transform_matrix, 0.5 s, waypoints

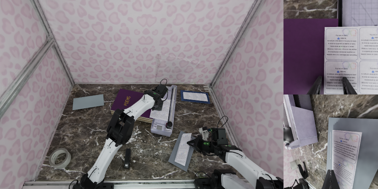R 215 -218 57, 45 56 -69, -31 -63 -71, 1. L 469 -37 77, 44 -11 -89, -28 -96 -2, 36. Camera -112 101 889, 65 -5 -76, -5 -100 3
right matrix: 0.837 -0.311 0.449 0.215 -0.536 -0.629 0.563 -0.218 0.107 -0.712 -0.694 0.057; gripper: 0.001
left matrix: 0.855 -0.282 0.436 0.469 -0.259 -0.959 -0.112 -0.037 0.450 -0.018 -0.893 0.077; gripper: 0.036

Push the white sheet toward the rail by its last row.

right matrix: 0.842 -0.344 0.416 0.203 -0.536 -0.615 0.578 -0.220 0.057 -0.710 -0.702 0.051; gripper: 0.020
left matrix: 0.882 -0.293 0.370 0.457 -0.289 -0.955 -0.066 -0.028 0.372 -0.049 -0.927 0.051; gripper: 0.037
